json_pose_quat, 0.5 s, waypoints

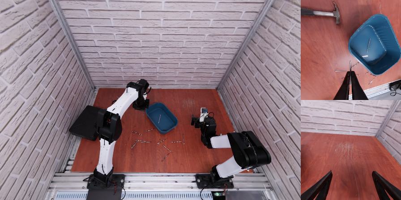R 386 -297 91, 93 -9 -36, -6 -99 10, 89. L 405 103 142, 10 -17 -98, -16 -97 16, 3. Camera -115 71 882, 64 -1 -77, -1 -100 1
{"right": {"position": [0.386, -0.297, 0.091], "rotation": [0.056, 0.825, 0.005, 0.563], "gripper": 0.089}, "left": {"position": [0.405, 0.103, 0.142], "rotation": [0.083, 0.992, -0.075, 0.054], "gripper": 0.003}}

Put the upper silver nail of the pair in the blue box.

{"left": {"position": [0.406, -0.016, 0.118], "rotation": [0.074, 0.961, -0.218, 0.154], "gripper": 0.000}}
